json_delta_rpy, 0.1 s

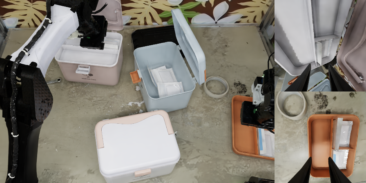R 244 -350 75, 28 -7 -96, -21 -98 0, 43. L 502 116 168, 37 -21 -91, 90 -15 40, 45. Camera -98 16 789, 54 -2 -84, -3 -100 0

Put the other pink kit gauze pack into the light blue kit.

{"left": {"position": {"x": 0.0, "y": -0.1, "z": 0.4}}}
